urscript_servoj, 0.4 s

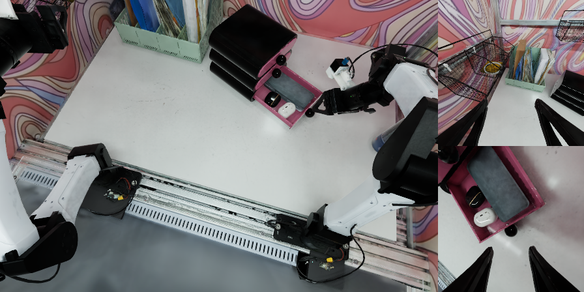R joints -5 103 75 -54 -24 -31, 363 -268 87, 18 39 -90, 49 -83 -26, 53. L joints 26 35 68 -50 11 3, 198 362 387, 93 23 -27, 24 -97 0, 72. Camera -96 -66 696, 38 10 -92, 28 -96 0
servoj([-0.0838, 1.8029, 1.3125, -0.9367, -0.4177, -0.5477]) # right
rq_move(112) # right
servoj([0.4523, 0.6118, 1.1937, -0.8676, 0.1996, 0.0556]) # left
rq_move(63) # left

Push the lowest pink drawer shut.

servoj([-0.1804, 1.7953, 1.1604, -0.7476, -0.7012, -0.9743]) # right
rq_move(109) # right
